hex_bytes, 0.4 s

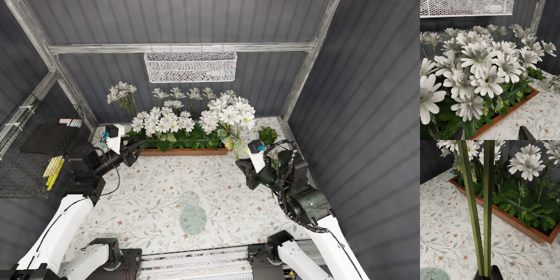R 108 556 350, -66 37 66, 72 6 69, 4. L -251 568 448, 61 10 79, 79 -9 -60, 41. Camera 880, 1 78 63, 100 -2 0

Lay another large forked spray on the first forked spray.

4CBABA64B569658957F7A51A47493BC9D79776F800
